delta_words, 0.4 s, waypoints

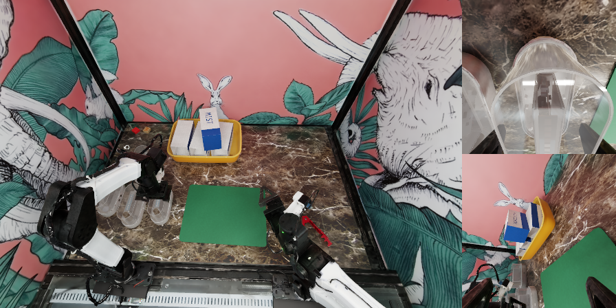R 128 695 339, -23 26 94, 40 91 -15, 94. L -292 805 384, -1 100 -4, 100 1 -3, 79. Camera 878, 0 80 60, 100 0 0

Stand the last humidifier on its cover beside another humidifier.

R right 0 open 1 L right 3 up 75 away 11 tipaway 8 tipright 3 open 1
